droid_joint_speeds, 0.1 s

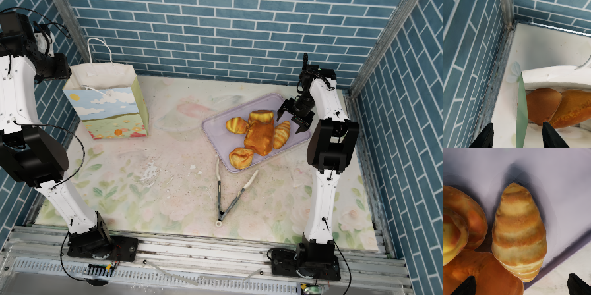R joints 1 140 132 -81 -13 28, 474 -263 81, 0 23 -97, -47 -86 -20, 79. L joints 24 108 121 -65 6 8, 441 478 295, 59 15 -79, 24 -97 0, 45. Camera -154 -47 884, 53 2 -85, 8 -100 2

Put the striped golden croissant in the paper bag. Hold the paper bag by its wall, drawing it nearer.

[0.04, 0.11, -0.11, 0.16, 0.01, -0.08, 0.17, -0.02, -0.06, -0.46, 0.47, 0.05, 0.00, 0.52]
